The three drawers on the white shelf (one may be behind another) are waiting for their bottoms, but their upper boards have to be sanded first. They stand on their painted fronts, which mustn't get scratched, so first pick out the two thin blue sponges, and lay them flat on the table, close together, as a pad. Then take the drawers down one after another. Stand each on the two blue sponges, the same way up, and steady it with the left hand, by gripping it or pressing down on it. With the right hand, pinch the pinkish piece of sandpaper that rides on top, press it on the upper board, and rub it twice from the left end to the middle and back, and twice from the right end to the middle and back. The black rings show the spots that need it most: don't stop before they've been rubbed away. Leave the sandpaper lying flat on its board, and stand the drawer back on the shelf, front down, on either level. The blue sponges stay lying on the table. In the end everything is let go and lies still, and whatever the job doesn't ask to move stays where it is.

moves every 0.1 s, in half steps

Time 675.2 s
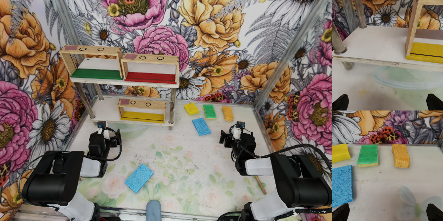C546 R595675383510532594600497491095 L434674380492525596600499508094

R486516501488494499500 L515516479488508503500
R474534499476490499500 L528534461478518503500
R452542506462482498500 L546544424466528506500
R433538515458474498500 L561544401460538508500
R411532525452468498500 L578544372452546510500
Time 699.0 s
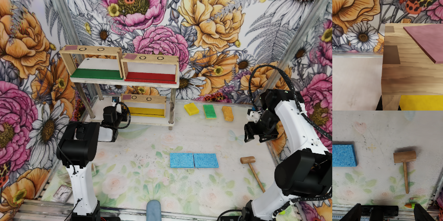C546 R603650351501600499600499502065 L443670420506522597600499494007

R500500494 L484390391522498495495
R498500494 L479400359524496495495
R498500494 L480418345524490493495
R500500494 L476426347526484493495
R500500492 L511426369530478492495
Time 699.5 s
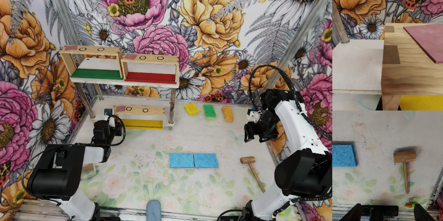C546 R603650351501600499600499502065 L441667390501525597600500499007

R500500494 L548428389532476490495
R498500494 L594434411531480486495
R498500494 L606444421529480483495
R500500494 L602452425525476481495
R500500492 L596458425523474477495
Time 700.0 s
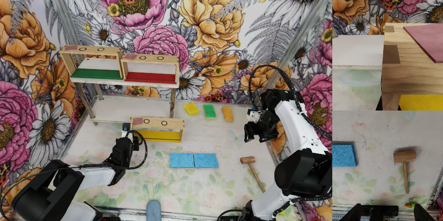C546 R603650351501600499600499502065 L468665372500521598600503499007

R500500494 L596466425521474477495
R498500494 L598478427517474477495
R498500494 L603484435513476479494
R498500494 L605478439511478477494
R500500494 L593476447511480477494
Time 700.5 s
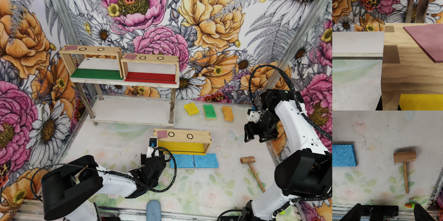C546 R603650351501600499600499502065 L497667356501518598600502499007

R500500494 L582482452509482480494
R500500494 L560488463507484484494
R500500494 L545492470505486486494
R500500494 L525494479504488492494
R498500494 L513496487502492496494
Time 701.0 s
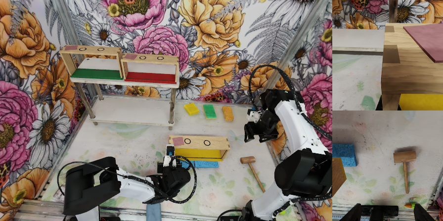C546 R603650351501600499600499502065 L512668349501518598600500499007

R498500494 L498492494502492496494
R500500494 L490488499504490494495
R500500494 L490484501506490492494
R500500494 L492480502507490490495
R498500494 L492478502507490488494
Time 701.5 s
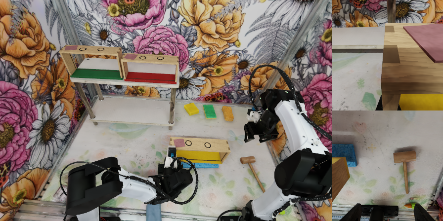C546 R603650351501600499600499502065 L512670348500519598600503499007

R500500494 L492478502507490488494
R500500494 L494478502507492488494
R500500494 L496482500505494490494
R498500494 L498486500504498492494
R498500494 L500490500
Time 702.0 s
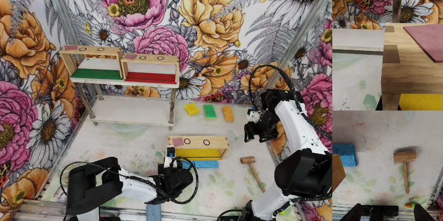C546 R603650351501600499600499502065 L511668348497516599600500503007

R498500494 L500492500
R500500494 L500494500
R500500494 L500496500
R500500494
R498500494
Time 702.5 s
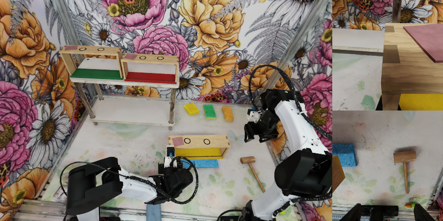C546 R603650351501600499600499502065 L512667348497516599600498503007

R498500494
R500500494
R500500492
R500500494
R498500494 L498504500
R498500494 L498504500
R500500494 L498504500
R500500494 L498504500
R500500492 L500504498
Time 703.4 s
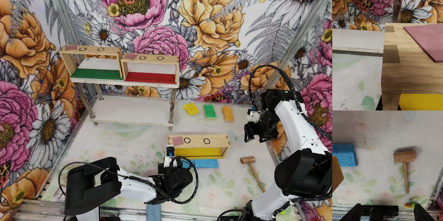C546 R603650351501600499600499502065 L512667348497515599600497503007

R498500494
R498500494
R500500494
R500500492 L502516500
R500500494 L502530500500500498495
R498500494 L502554500500500500495
R498500494 L502578500498502504495
R478502495498504500500 L502586500496502508495
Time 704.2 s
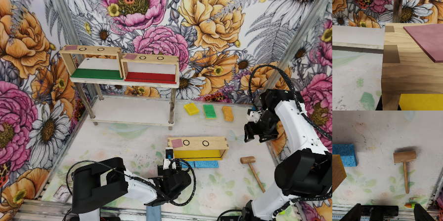C546 R603650351501600499600499502065 L511673348498516599600497502007

R458506496500508500500 L500578500497502510495
R418512494500508500500 L502558502
R390514496502508500500 L502546502500500502495
R366514501504506500500 L498554498497500512495
R354516507508506502500 L492564494491502524495
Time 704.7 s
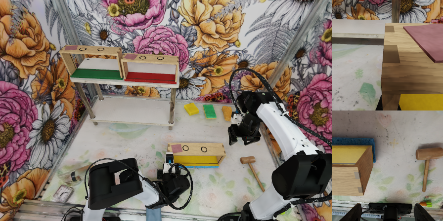C546 R583653348501600495600499506065 L511682348498517599600501501007

R346522512508506502500 L486572493488506533495
R345526518510506503500 L482576491484508539495
R341530526510506503500 L479578487482508543494
R334530534512506505500 L477588485478510549495
R330526543516504507500 L475588485480510549494
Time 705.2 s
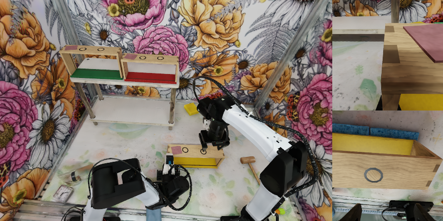C546 R553657343506599491599495513065 L511684347499519598600503501007

R328524543516504509500 L475586487481510551494
R342522542517504511500 L475582485481510551495
R356522537515502511500 L477582485481510551495
R381518532513502511500 L475582485481510551494
R399516529511502511500 L475580487481510551495
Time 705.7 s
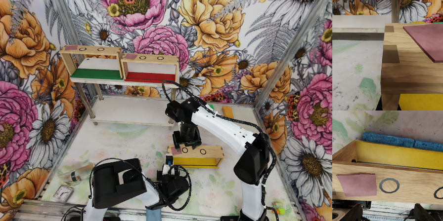C546 R529661345506600494598495517065 L511685347499519598600502500007

R425512524511502511500 L475576487483510551494
R443510521508502510500 L475570487483508551494
R459508518506502508500 L477570487483508551495
R467506520506502508500 L475570487483508553495
R475508515504500508500 L475570487483508553494
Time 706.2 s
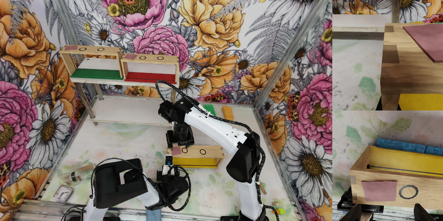C546 R522661346504600496598496517065 L511685347499518598600501500007

R477508513504500506500 L475570487483508553495
R477508513504500506500 L475570487481508553495
R477508513504500506500 L475570487481508553495
R479508513504500506500 L475570487481508553495
R481506513506500506500 L475570487481508553495
R483502513506500508500 L475570487481508553495
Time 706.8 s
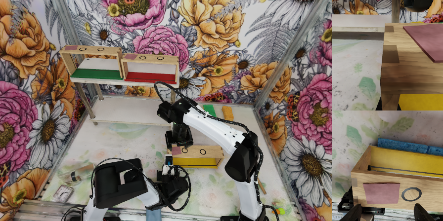C546 R521662346505600495598496517065 L511685347499518598600501500007

R483500515506502508500 L475570487481508553495
R485500515506502508500 L475570487481508553495
R485500515506500508500 L475570487481508553495
R485500515506500508500 L475570487483508553495
R487500515506500506500 L475570487483508553495
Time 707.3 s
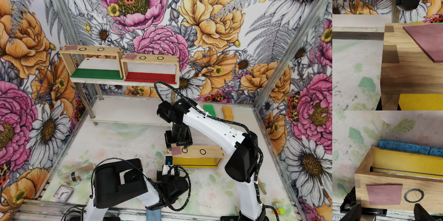C546 R520662347503600497599498517065 L511685347499518598600501500007

R491500510504500504500 L475570487481508553495
R494500506 L475570487481508553495
R498500504 L475570487481508553495
L475570487481508553495
L475570487481508553495
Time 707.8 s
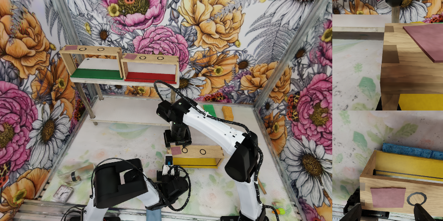C546 R519662348501600498599499517065 L511685347499518598600501500007

L475570487483508553495
R500504498504498500500 L475570487483508553495
R498508494506496502500 L475570487481508553495
R502514492504496500500 L475568487481508553495
R507510488 L475570487481508553495
R508496494504498500494 L475570487481508553495
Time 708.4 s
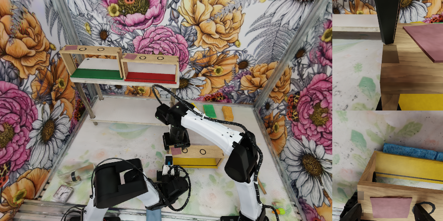C546 R518666347502600498598498518064 L511686347499518598600501500007

R508492496504498502494 L475568487483508553495
R508494496504498500495 L475568487483508553495
R510496494 L475568487483508553495
R510494494 L475568487483508553495
R510494494 L475568487483508553495
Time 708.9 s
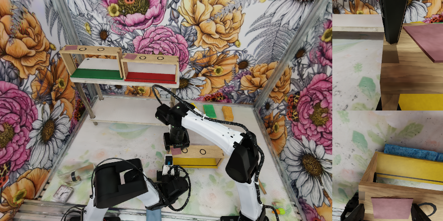C546 R518667347501600498598499518058 L511686347499518598600500500007

R512494493 L475568487483508553495
R510494494 L475568487483508553495
R510494494 L475568487483508553495
R510494495 L475568487483508553495
R510494495 L475568487483508553495
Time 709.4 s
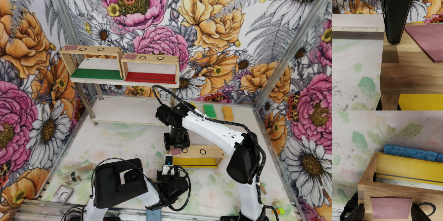C546 R518667347501600500598499518058 L511686347499518598600500500007

R510494495 L475568487483508553495
R508494496 L475568487483508553495
R504496496 L475568487483508553495
R502496498 L475568487483508553495
L475568487483508553495
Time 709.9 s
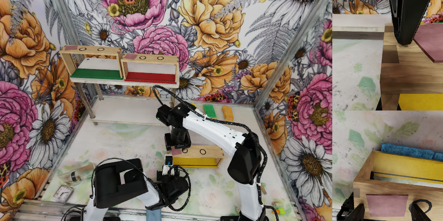C546 R519666346503600500598498518058 L511686347499518598600500500007

L475568487483508553495
L475568487483508553495
L475568487483508553495
L475568487483508553495
L475568487483508553495
R498498500500500502476 L475568487483508553495
R498498500500500502476 L475568487483508553495
R498500500500500502487 L475568487483508553495
R498500500500500502490 L475568487483508553495
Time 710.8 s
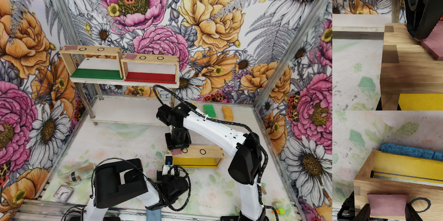C546 R519666346502600500598498518044 L511686347499518598600500500007

R498502500500500502491 L475568487483508553495
R498502500500500500491 L475568487483508553495
L475568487483508553495
R496502502 L475568487483508553495
R496502502 L475568487483508553495
R496502502 L475568487483508553495
L475568487483508553495
L475568487483508553495
L475568487483508553495
L475568487483508553495
R492510496498522498490 L475568487483508553495
R488518491496542494490 L475568487483508553495
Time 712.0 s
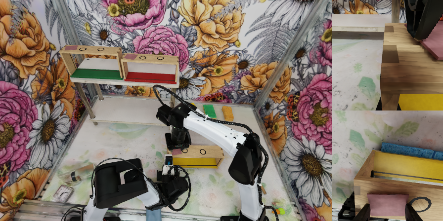C546 R519666346502600500599498517044 L511686347499518598600500500007

R503526490493536484490 L475568487483508553495
R524534493491520472490 L475568487483508553495
R558532495491510472490 L475568487483508553495
R584530496491504474490 L475568487483508553495
R608528495491504474490 L475568487483508553495
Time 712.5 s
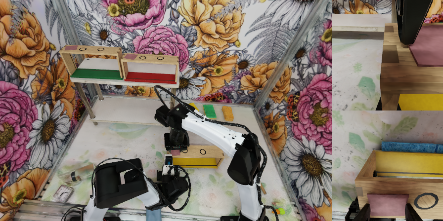C546 R519666345503600499600497506044 L511686347500518598600500500007

R630526491488504471490 L475568487483508553495
R630524495490502470490 L473566487483508553495
R630526493489500473490 L473566487483508553495
R620526494491500476490 L473566487483508553495
R616524494491498478490 L473566487483508553495
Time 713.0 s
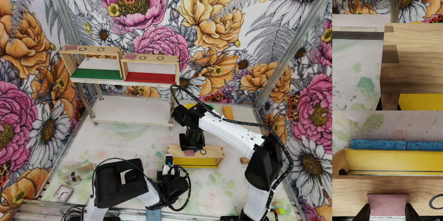C546 R536666345505600498600495505044 L511686348500518598600500500007

R612524492489500483490 L473566485483508553495
R604520493491500488490 L471568485483508553495
R538518498494500508490 L471568485483508553495
R470516504497500526490 L471568485483506553495
R436518503497500524490 L471568485481506553495
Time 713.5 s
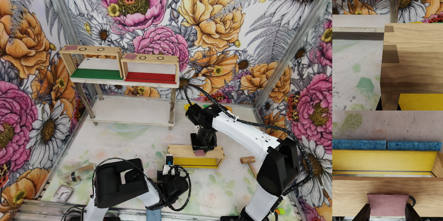C546 R545666345502600498600498504044 L511685348500518598600501500007

R428520504497502518490 L471568485481506553495
R414520502497500516490 L471568485483506553495
R410520503495500514490 L471568485483506553495
R422520504494504508490 L471568485483508553495
R428522504494506506490 L471568485483508553495
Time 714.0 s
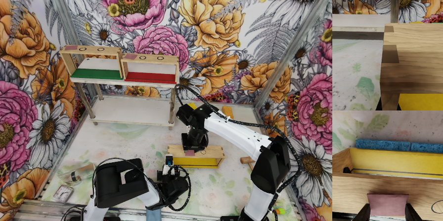C546 R533666345496600499600504506044 L511686348500518598600500500007

R430524504494506504490 L471566485483508553495
R432524501494506502490 L471566485483508553495
R432526501494506502490 L471566485481508553495
R432528499494506500490 L471566485481508553495
R434530497494506500490 L471566485481506553495
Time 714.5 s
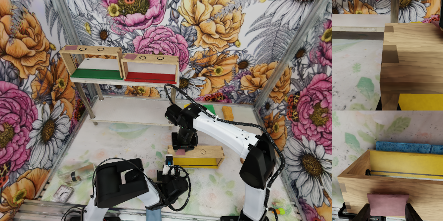C546 R522666346495600499600505506044 L511686348500518598600500500007

R436532495494506498490 L471566485483508553495
R440530497494506494490 L471566485483508553495
R440530499495504490490 L471566485483508553495
R504530498492506470490 L471566485481508553495
R572530494490506452490 L471566485481508553495
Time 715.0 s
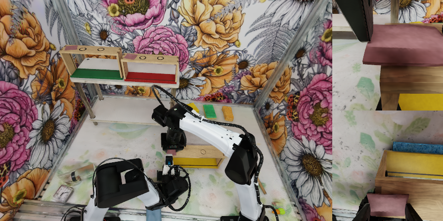C546 R513666345499600499600501507044 L511686348500518598600500500007

R604530495490508456490 L471566485483508553495
R618530494490504462490 L471566485483508553495
R624528494490504470490 L471566485483506553495
R634526495490502470490 L471566485483506553495
R626526496491502472490 L471566485483506553495
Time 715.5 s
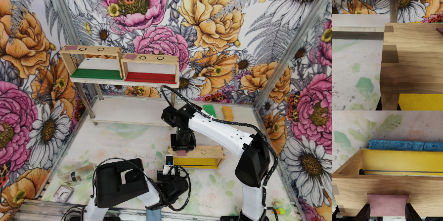C546 R527666345505600499600495505044 L511686348501518598600500499007

R620524496489500475490 L469566486483506553495
R616524496491500478490 L469566486483506553495
R614524496491500478490 L469566486483506553495
R612522492491500482490 L469566486483506553495
R606520493489502489490 L469566486483506553495
